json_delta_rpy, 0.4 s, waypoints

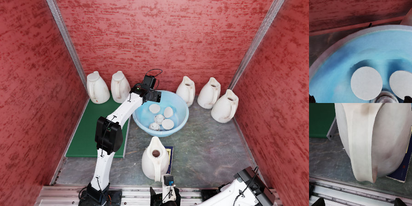R 13 20 170, 77 27 -58, 20 -96 -19, 67. L 533 56 211, 68 -19 -71, -24 -97 3, 89. Camera -125 66 867, 67 -3 -74, -2 -100 3

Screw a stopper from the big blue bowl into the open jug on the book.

{"right": {"position": {"x": 0.7, "y": 0.0, "z": 0.2}, "rotation": {"roll": -0.4, "pitch": 0.2, "yaw": -0.4}, "grip": 0.75}, "left": {"position": {"x": -6.1, "y": -5.3, "z": -46.0}, "rotation": {"roll": 2.4, "pitch": 6.5, "yaw": 0.6}, "grip": 1.00}}
